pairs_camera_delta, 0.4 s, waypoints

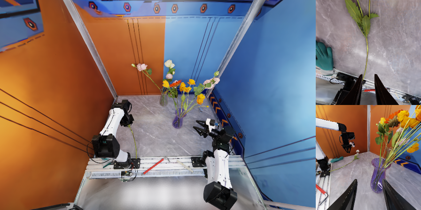R 277 141 694, -83 -41 37, 56 -65 52, 56. L -240 166 799, 0 63 78, 88 -37 30, 26. Camera 878, -1 -64 -77

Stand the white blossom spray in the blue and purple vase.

R: position x=+0 y=+0 z=+0 rotation rx=-0.5 ry=-0.1 rz=+0.0 grip=-1 | L: position x=-6 y=+8 z=+26 rotation rx=+0.4 ry=-0.1 rz=-0.1 grip=-1
